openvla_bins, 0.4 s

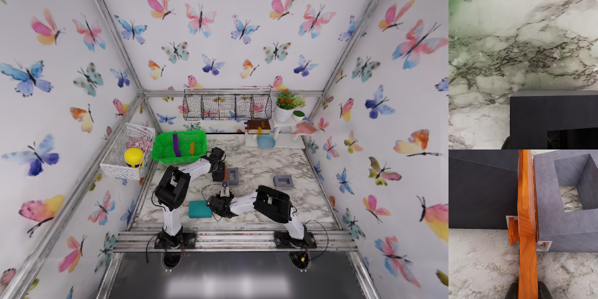R 7 258 923, 2 -33 94, 100 1 -2, 12. L -63 120 967, 0 19 98, 100 3 -1, 20. Camera 888, 0 -64 -77

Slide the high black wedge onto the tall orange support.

128 122 132 127 128 127 17 128 128 128 128 128 128 40
